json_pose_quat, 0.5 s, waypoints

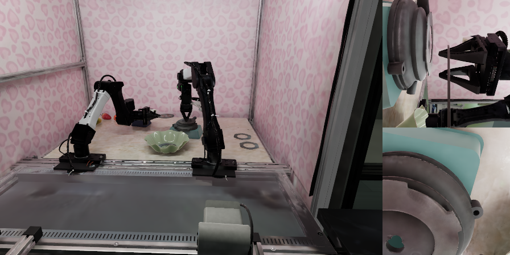R 363 -143 114, -1 -1 -100, -100 -7 1, 40. L 397 28 113, -6 -100 2, 2 2 100, 2. Camera -998 -292 536, 94 8 -33, 9 -100 0
{"right": {"position": [0.363, -0.143, 0.114], "rotation": [0.006, 0.732, -0.681, -0.002], "gripper": 0.040}, "left": {"position": [0.397, 0.028, 0.113], "rotation": [0.713, 0.700, -0.013, -0.027], "gripper": 0.002}}

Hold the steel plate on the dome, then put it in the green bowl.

{"right": {"position": [0.359, -0.142, 0.108], "rotation": [-0.030, 0.714, -0.699, 0.021], "gripper": 0.042}, "left": {"rotation": [0.712, 0.701, -0.011, -0.027], "gripper": 0.000}}
